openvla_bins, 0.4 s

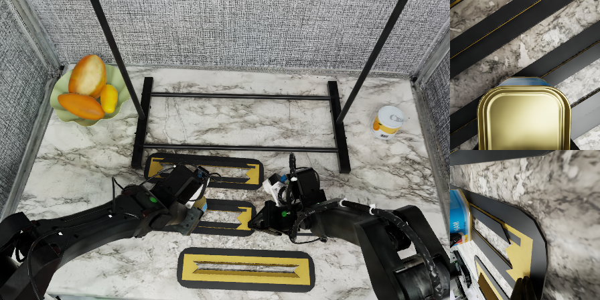R 70 185 909, -73 27 62, 68 38 63, 0. L -93 154 899, 22 18 96, 81 51 -28, 54. Camera 893, 0 -50 -87

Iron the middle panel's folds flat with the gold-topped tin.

128 128 128 128 128 128 0 162 127 125 130 127 128 118
